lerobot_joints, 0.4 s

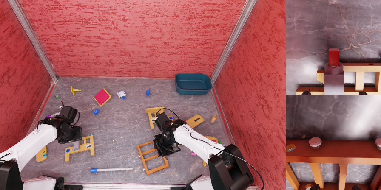R joints 31 82 49 -52 -15 100, 182 -148 55, -6 25 -97, -94 -35 -3, 32. L joints -8 74 44 -47 -5 -22, 244 284 63, 24 6 -97, 25 -97 0, 49. Camera -117 -55 872, 63 -1 -78, 1 -100 2
{"right_j1.pos": 30.8, "right_j2.pos": 81.6, "right_j3.pos": 48.6, "right_j4.pos": -52.5, "right_j5.pos": -15.1, "right_j6.pos": 100.4, "right_grip.pos": 36, "left_j1.pos": -8.3, "left_j2.pos": 74.0, "left_j3.pos": 44.5, "left_j4.pos": -47.1, "left_j5.pos": -5.5, "left_j6.pos": -22.4, "left_grip.pos": 55}

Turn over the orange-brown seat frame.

{"right_j1.pos": 30.7, "right_j2.pos": 81.7, "right_j3.pos": 48.4, "right_j4.pos": -53.7, "right_j5.pos": -15.5, "right_j6.pos": 100.3, "right_grip.pos": 36, "left_j1.pos": -8.3, "left_j2.pos": 74.0, "left_j3.pos": 44.5, "left_j4.pos": -47.1, "left_j5.pos": -5.5, "left_j6.pos": -22.4, "left_grip.pos": 54}
